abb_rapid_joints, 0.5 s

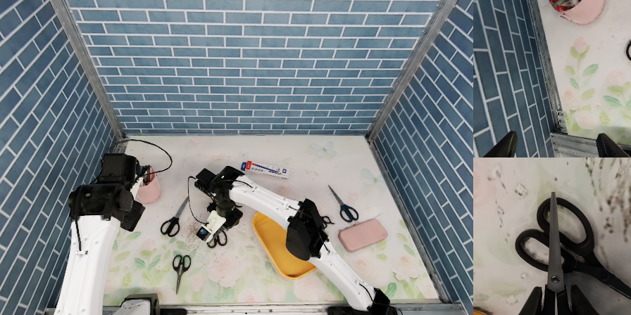R joints 54 149 143 -84 -4 -87, 281 101 44, -8 5 -100, 63 77 -2, 23. L joints 2 64 77 -79 -24 26, 220 382 262, 36 42 -83, -22 -83 -52, 70. Camera -118 78 887, 64 -2 -77, -1 -100 2
T_ROB_R: MoveAbsJ [54.3,149.3,142.6,-83.6,-4.1,-87.3], vmax, fine, tool0;
T_ROB_R: g_MoveTo 23.3;
T_ROB_L: MoveAbsJ [1.9,63.7,76.9,-78.8,-24.5,25.7], vmax, fine, tool0;
T_ROB_L: g_MoveTo 70.2;

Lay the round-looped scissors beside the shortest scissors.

T_ROB_R: MoveAbsJ [61.1,144.3,138.2,-81.7,-5.8,-98.3], vmax, fine, tool0;
T_ROB_R: g_MoveTo 18.6;
T_ROB_L: MoveAbsJ [2.1,63.7,77.0,-78.8,-24.5,25.7], vmax, fine, tool0;
T_ROB_L: g_MoveTo 71.1;
